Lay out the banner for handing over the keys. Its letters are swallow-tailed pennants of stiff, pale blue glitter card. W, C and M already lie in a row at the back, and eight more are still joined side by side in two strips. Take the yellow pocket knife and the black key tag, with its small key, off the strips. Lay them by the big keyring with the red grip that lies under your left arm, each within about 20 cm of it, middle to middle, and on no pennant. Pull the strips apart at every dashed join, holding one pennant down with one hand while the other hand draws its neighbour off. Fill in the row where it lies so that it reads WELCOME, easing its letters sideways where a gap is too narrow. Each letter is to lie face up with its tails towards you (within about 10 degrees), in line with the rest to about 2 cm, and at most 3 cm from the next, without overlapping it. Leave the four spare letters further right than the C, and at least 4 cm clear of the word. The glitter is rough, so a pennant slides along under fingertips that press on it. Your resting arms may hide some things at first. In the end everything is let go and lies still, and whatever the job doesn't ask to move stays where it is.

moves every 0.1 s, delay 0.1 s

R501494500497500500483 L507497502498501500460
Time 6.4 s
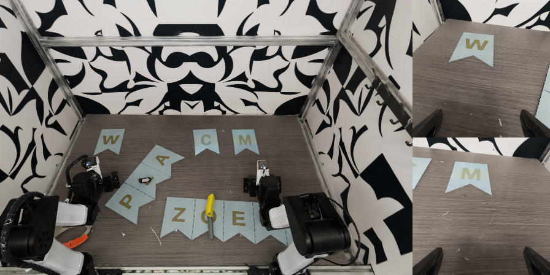C551 R561711375505546589599489501094 L403709375488545589599496515094

R501488501495500501483 L513495504496501500460
R502485503490501502491 L529493508492503499476
R504484506486502503500 L539488514490503499500
R507486504477502505500 L554489514485503498500
R508489498469502506500 L563496510479502499500
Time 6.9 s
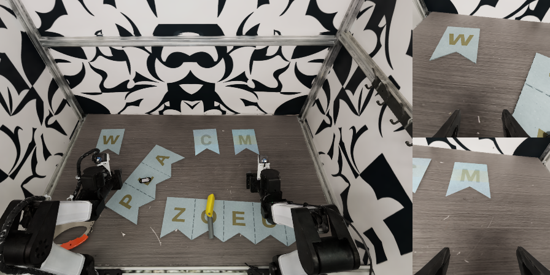C551 R561705377505555583599490501078 L417708378496554584600497507050

R508489494466502507500 L569502501475501499500
R506492488465501507500 L569508493472500501500
R504500482467501506500 L567516483468500502500
R503507480469501505500 L565517477467499504500
R502511479474501504500 L565514470468500505500
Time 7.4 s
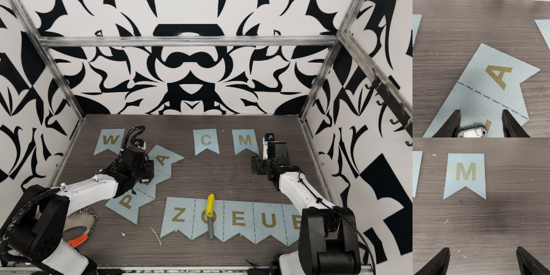C551 R564697381502578562600496502078 L452705380507575566600495496050

R502507483481501504500 L565512464469500506500
R502504487488501503500 L563512456469500507500
R501501491492501503500 L562511451469500507500
R501499495496501502500 L560511444468501508500
R501498499498501502500 L558509439468501508500
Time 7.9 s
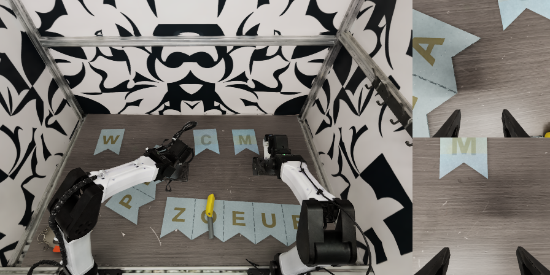C551 R564699376500587549600498502078 L485706370508592538599496489050

R501497500 L550509435469501509500
R501497501 L543508434471501510500
R501496501 L529507438474500510500
R500497501 L520506445477500510500
L506507456481499510500
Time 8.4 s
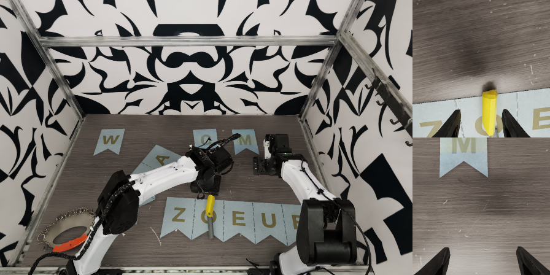C551 R565698376499588548600500502078 L510708351506599511598496482050

L500508466485498509500
L493507476489498508500
L491505483492498507500
L491502488494498505500
L492501491496498505500
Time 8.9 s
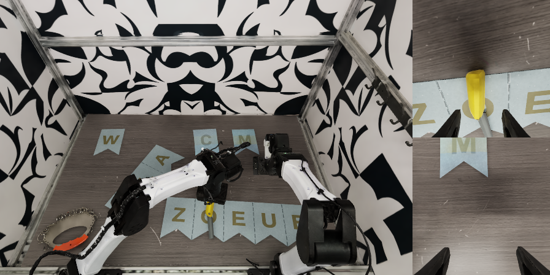C551 R565699376499588548600500501078 L512709345503600502598498482050

L493501492496498504500
L493501492496498505500
L494502493497499504500
L495502495498499503500
L496502496
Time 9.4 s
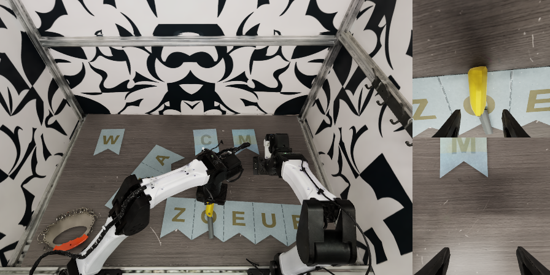C551 R565699376499588548600500501078 L511709343500600500599500484050

L497502498
L498502499
L499502499
L499502499
L499502499
hold
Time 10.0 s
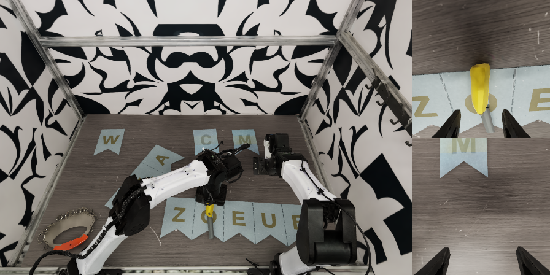C551 R565699376499588548600500501078 L510710343499600499599501485050

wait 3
L501499501
L501498501
L500502498
L499504495
L500512496
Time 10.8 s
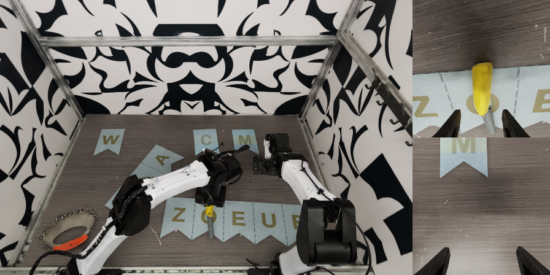C551 R565699376499588548600500501078 L509712341497600497599503484050

L503513499
L505512503502500496500
L506511505502500496500
L506506505503500496500
L506505505502500496500
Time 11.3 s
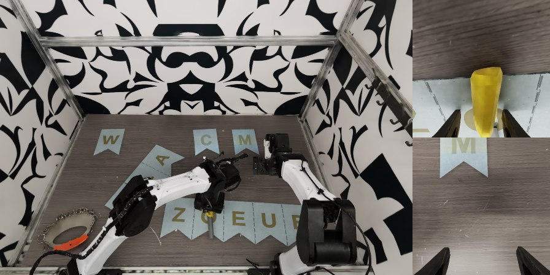C551 R565699376499588548600500501078 L509720340496600497599503484050

L504503504502500497500
L503500503
L503500503
L502500503
L502500503
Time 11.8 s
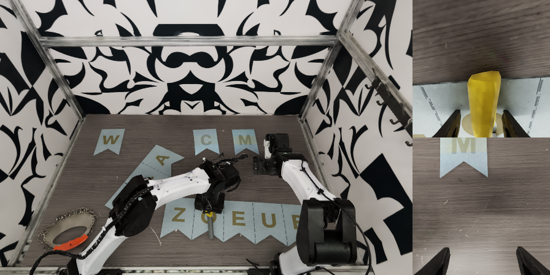C551 R565699376499588548600500501078 L509721340497600498599503484050

L502500503
L502500503501500498464
L502500503501500499464
L498500503501500501482
L496497501500500502489
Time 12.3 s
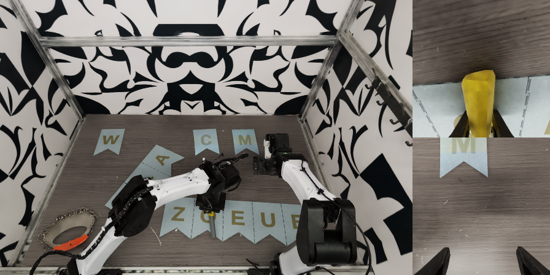C551 R565699376499588548600500501078 L511721341500600498599499484027

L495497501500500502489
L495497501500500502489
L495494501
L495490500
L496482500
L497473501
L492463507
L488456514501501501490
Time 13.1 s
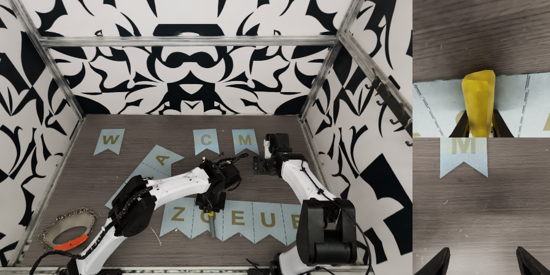C551 R565698376499588548600500501078 L511717340500600498599500484018

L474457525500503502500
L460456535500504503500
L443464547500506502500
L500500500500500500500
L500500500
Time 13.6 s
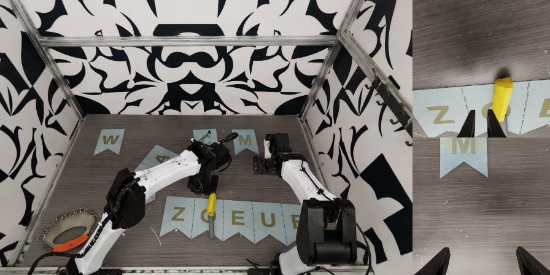C551 R565698376499588548600500501078 L499708355500600499599500486016

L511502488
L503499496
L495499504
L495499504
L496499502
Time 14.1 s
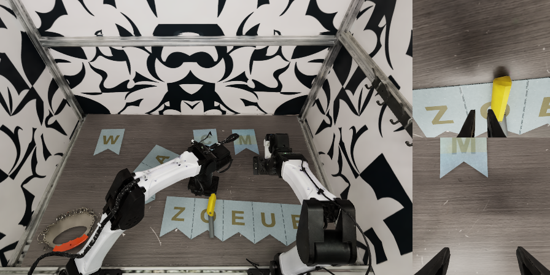C551 R565698376499588548600500501078 L504709351501600499599499483016

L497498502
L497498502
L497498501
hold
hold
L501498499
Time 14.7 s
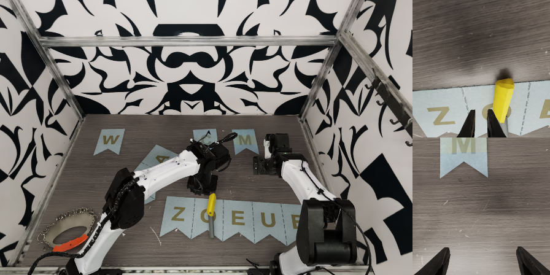C551 R565698376499588548600500501078 L503709351501600499599499484016

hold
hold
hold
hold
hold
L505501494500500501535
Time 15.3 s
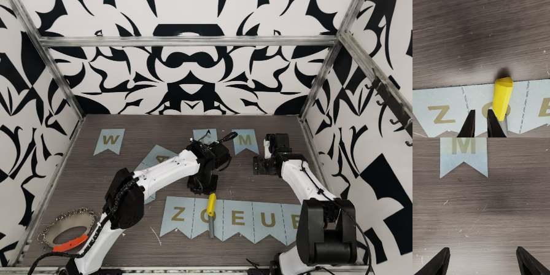C551 R565698376499588548600500501078 L503708351501600499599499484016

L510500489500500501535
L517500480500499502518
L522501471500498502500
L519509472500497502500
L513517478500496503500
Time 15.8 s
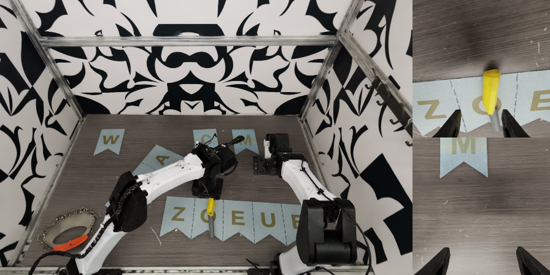C551 R565698376499588548600500501078 L510707344501600499598499482050

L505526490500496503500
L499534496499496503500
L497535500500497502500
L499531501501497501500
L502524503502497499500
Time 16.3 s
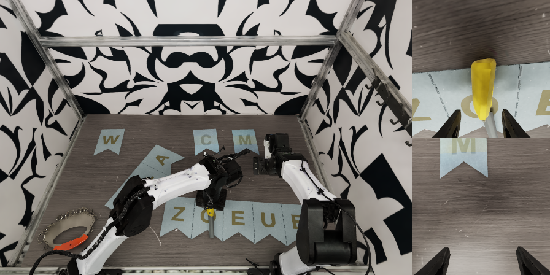C551 R565698376499588548600500501078 L510716340497600497599502483050

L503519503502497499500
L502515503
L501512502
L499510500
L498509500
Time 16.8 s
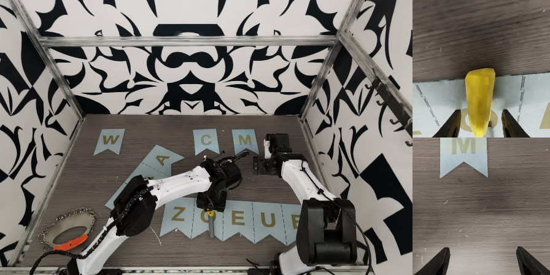C551 R565698376499588548600500501078 L511719341500600498599500484050

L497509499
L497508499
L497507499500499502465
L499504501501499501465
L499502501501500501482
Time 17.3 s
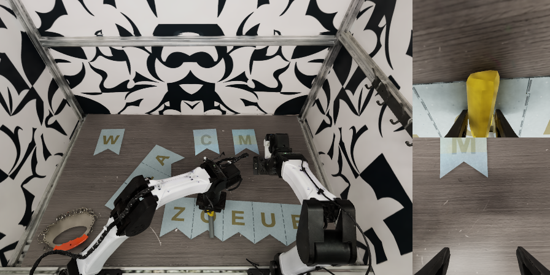C551 R565698376499588548600500501078 L511720341499600497599501485027

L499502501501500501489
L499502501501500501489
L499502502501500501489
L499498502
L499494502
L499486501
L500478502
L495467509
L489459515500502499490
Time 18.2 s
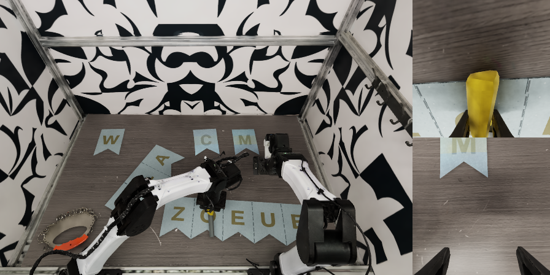C551 R565698376499588548600500501078 L511718342498600499599502486027

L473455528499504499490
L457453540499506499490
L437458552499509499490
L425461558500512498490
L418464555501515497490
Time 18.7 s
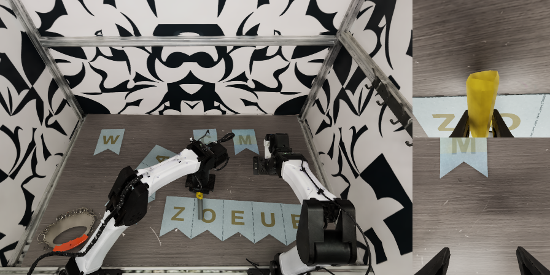C551 R565698376499588548600500501078 L494711360496600496599503485027

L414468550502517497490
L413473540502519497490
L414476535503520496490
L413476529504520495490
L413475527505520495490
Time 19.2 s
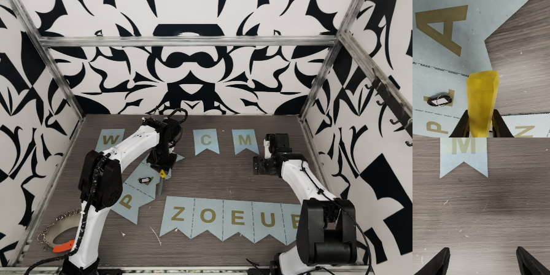C551 R565698376499588548600500501078 L455710377496600492597502475027

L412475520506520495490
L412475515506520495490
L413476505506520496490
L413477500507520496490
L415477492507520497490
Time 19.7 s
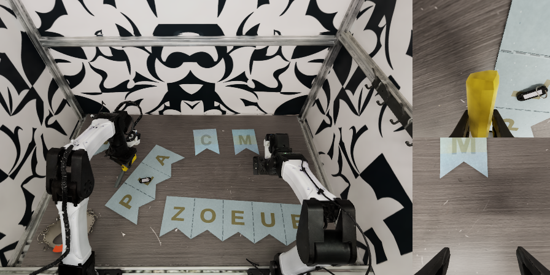C551 R565698376499588548600500501078 L415709381498600492593499463027

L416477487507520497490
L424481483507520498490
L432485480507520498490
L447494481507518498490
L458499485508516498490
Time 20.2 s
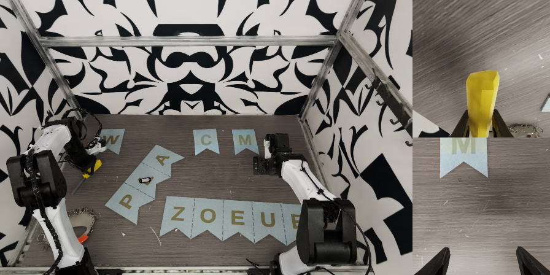C551 R565698376499588548600500501078 L382711371500600491588496452027

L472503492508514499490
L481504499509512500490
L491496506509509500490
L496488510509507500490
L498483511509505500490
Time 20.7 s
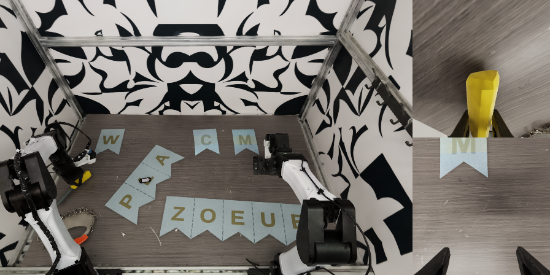C551 R565698376499588548600500501078 L374718366500600492583495444027

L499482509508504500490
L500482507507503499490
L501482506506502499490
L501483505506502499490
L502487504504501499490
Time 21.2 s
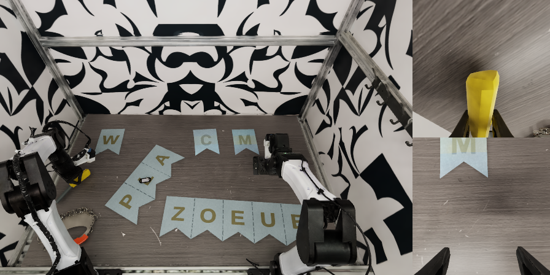C551 R565698376499588548600500501078 L373716367499600496581498442027

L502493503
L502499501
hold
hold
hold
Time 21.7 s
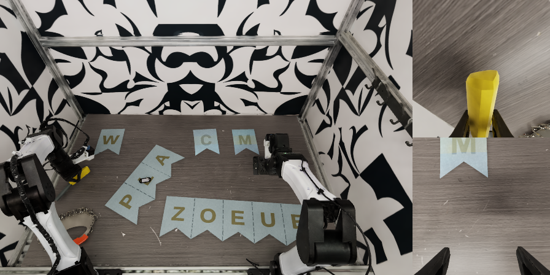C551 R565698376499588548600500501078 L374714368500600498581499441027

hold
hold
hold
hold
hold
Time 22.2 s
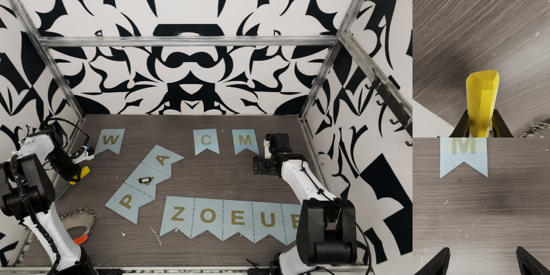C551 R565698376499588548600500501078 L374713368500600499581499441027

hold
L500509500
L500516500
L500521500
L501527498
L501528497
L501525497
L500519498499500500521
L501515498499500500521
